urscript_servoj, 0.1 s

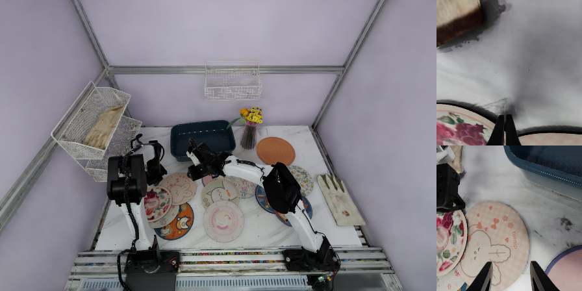R joints 50 132 107 -27 -10 20, 354 170 82, 25 56 -79, 59 -73 -33, 40. L joints 5 117 77 -56 -9 -36, 341 358 13, -10 14 -99, 64 -75 -17, 0. Camera -131 58 877, 64 -1 -77, -2 -100 0
servoj([0.8756, 2.3120, 1.8736, -0.4782, -0.1715, 0.3555]) # right
rq_move(144) # right
servoj([0.0825, 2.0407, 1.3463, -0.9735, -0.1497, -0.6211]) # left
rq_move(255) # left

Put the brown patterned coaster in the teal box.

rq_move(147) # right
servoj([0.0855, 2.0183, 1.3006, -0.9715, -0.1413, -0.6182]) # left
